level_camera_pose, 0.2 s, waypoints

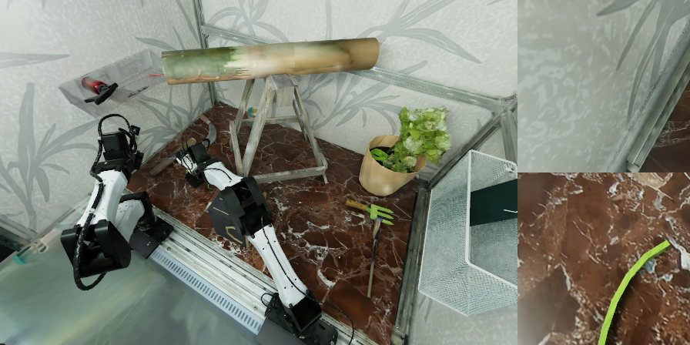R -275 756 578, -54 75 39, 58 -1 81, 29. L -499 631 596, -42 53 74, 84 54 9, 22. Camera 782, 0 78 62, 100 0 0
R431689394446575539558499581029 L375658399458553574584554509022

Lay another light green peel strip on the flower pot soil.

R431691393447576537557500582030
